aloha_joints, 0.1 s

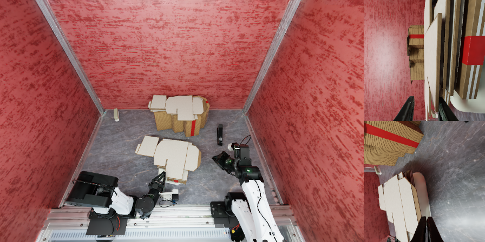R joints -1 39 35 -45 -27 43, 208 -230 155, 59 45 -67, -31 -65 -70, 0. L joints -95 94 11 72 -72 79, 136 38 117, 92 -39 -6, -6 2 -100, 27. Camera -156 -41 891, 65 -2 -76, -2 -100 1
[-1.651, 1.644, 0.198, 1.254, -1.249, 1.377, 0.31, -0.014, 0.674, 0.612, -0.793, -0.478, 0.756, 0.00]

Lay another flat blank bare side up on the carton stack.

[-1.655, 1.490, 0.156, 0.860, -1.184, 1.188, 0.32, -0.014, 0.674, 0.612, -0.793, -0.478, 0.756, 0.00]
